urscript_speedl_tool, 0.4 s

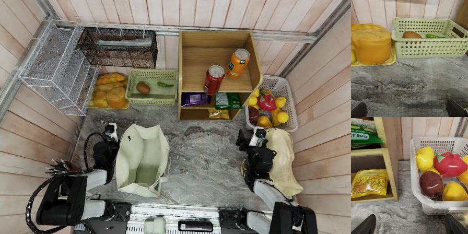R 355 793 288, 11 27 95, 99 1 -12, 81. L -276 826 317, 17 28 94, 99 -7 -16, 93. Camera 930, 0 91 42, 100 0 0

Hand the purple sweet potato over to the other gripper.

speedl(in_tool([0.146, 0.046, 0.050, 0.31, -0.57, -0.14]), a=5) # right
rq_move(51) # right
speedl(in_tool([0.000, 0.000, 0.000, 0.00, 0.00, 0.00]), a=5) # left
rq_move(0) # left
